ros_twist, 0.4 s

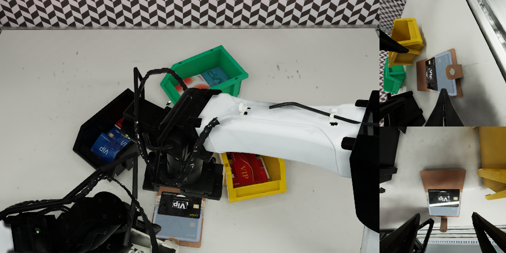R 184 11 83, 8 4 -100, -13 -99 -6, 89. L 123 67 40, 39 -63 -68, -75 21 -62, 0. Camera -122 -3 715, 58 0 -81, 0 -100 0

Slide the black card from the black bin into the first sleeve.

right_twist: {linear: {x: 0.009, y: 0.019, z: -0.029}, angular: {x: -0.01, y: 0.00, z: 0.00}}
right_gripper: {position: 0.094}
left_twist: {linear: {x: 0.000, y: -0.001, z: 0.000}, angular: {x: 0.00, y: 0.00, z: -0.01}}
left_gripper: {position: 0.000}
